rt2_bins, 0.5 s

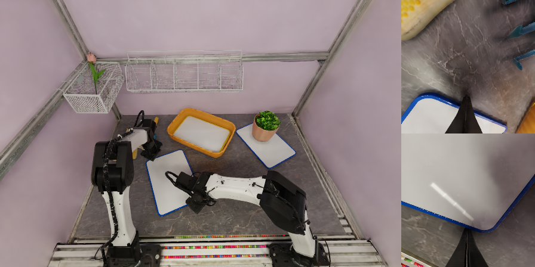R 193 68 14, 7 10 -99, 73 -68 -2, 0. L 445 295 14, 18 -1 -98, 87 -47 16, 0. Camera -45 56 793, 63 -1 -77, -1 -100 0

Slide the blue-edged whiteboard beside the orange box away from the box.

0 132 123 129 130 126 127 255 104 145 128 130 131 122 255
